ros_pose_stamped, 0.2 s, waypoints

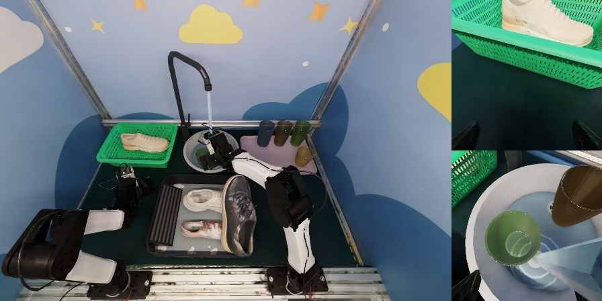R 469 4 104, 59 37 -72, 53 -85 0, 95. L 365 335 57, 84 26 -47, 30 -95 2, 96. Camera -59 -40 794, 63 -3 -77, -2 -100 2
right_pose: {position: {x: 0.4695, y: 0.0042, z: 0.1040}, orientation: {x: -0.891, y: -0.255, z: -0.361, w: 0.105}}
right_gripper: {position: 0.0955}
left_pose: {position: {x: 0.3653, y: 0.3349, z: 0.0573}, orientation: {x: -0.848, y: -0.135, z: -0.508, w: 0.070}}
left_gripper: {position: 0.0960}

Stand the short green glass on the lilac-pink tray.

right_pose: {position: {x: 0.4746, y: 0.0202, z: 0.1175}, orientation: {x: -0.877, y: -0.269, z: -0.381, w: 0.117}}
right_gripper: {position: 0.0958}
left_pose: {position: {x: 0.3654, y: 0.3349, z: 0.0575}, orientation: {x: -0.848, y: -0.135, z: -0.508, w: 0.070}}
